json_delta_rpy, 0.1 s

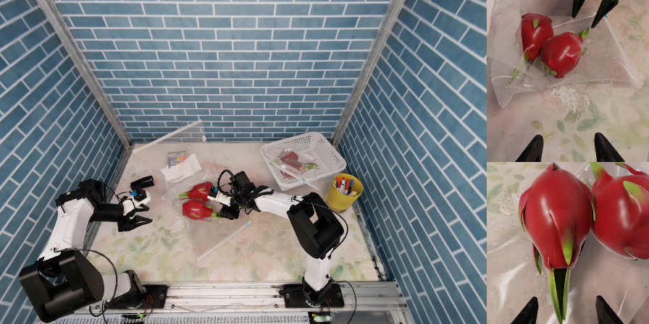R 303 28 70, 12 68 -72, 98 -20 -3, 54. L 231 280 164, 28 -64 -72, -90 -43 2, 50. Camera -126 -62 889, 64 0 -77, -1 -100 0

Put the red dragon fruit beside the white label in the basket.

{"right": {"position": {"x": 0.1, "y": 1.0, "z": -3.5}, "rotation": {"roll": -0.1, "pitch": 0.1, "yaw": 0.0}, "grip": 0.58}, "left": {"grip": 0.53}}
